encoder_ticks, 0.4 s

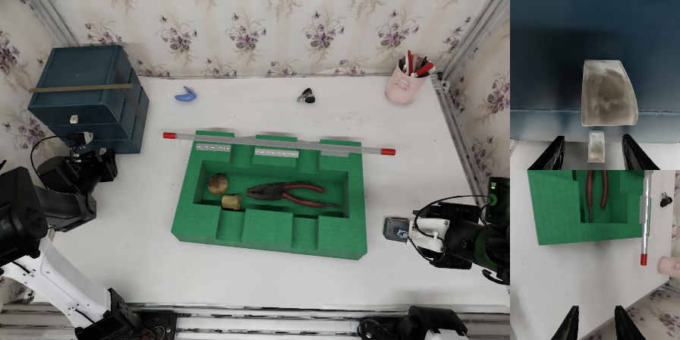R joints -4 46 57 -71 -12 -86, 183 -277 204, 51 20 -84, 86 -12 49, 32. L joints 28 117 41 50 23 10, 437 467 35, 92 6 -39, 7 -100 1, 50. Camera 5 -5 748, 47 5 -88, 2 -100 -4
1998,2575,2700,1236,1907,1067,32,2366,3375,2516,2617,2306,2162,50

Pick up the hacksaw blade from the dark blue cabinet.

1998,2575,2700,1236,1907,1067,32,2338,3190,2355,2624,2231,2301,44
